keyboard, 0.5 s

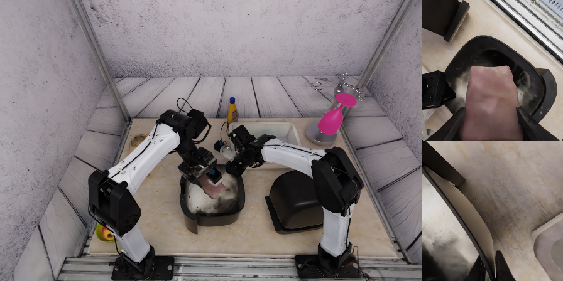R 52 779 514, -40 89 21, 56 6 82, 9. L -35 648 397, 38 91 -18, -72 17 -67, 53. Camera 880, -2 76 65, 100 3 0

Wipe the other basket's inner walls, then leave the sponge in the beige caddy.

R> s1 x9 L> a7 r1 w12 k1 q7 j1 x40
